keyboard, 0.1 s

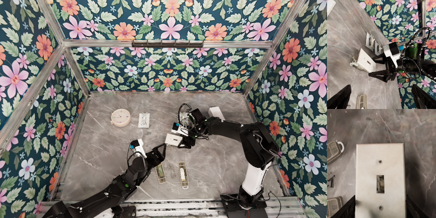R 110 867 443, -57 82 -1, 22 16 96, 66. L -10 756 346, 50 26 83, 50 -86 -4, 91. Camera 923, 1 79 61, 100 -2 0

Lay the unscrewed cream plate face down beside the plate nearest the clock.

R> a3 r8 s3 k3 e1 j2 x41 L> a3 r6 w6 i1 q1 l3
